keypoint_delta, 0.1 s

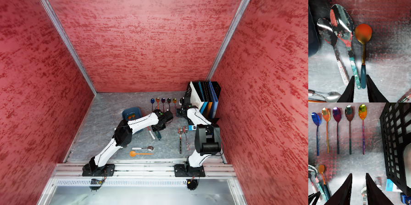R 218 789 528, -9 89 45, 99 11 0, 29. L 34 850 421, -6 99 16, 95 1 31, 23. Camera 901, 1 77 64, 100 -1 0

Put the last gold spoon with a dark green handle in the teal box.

R498490496492494506501498505 L499497500499500500508501502
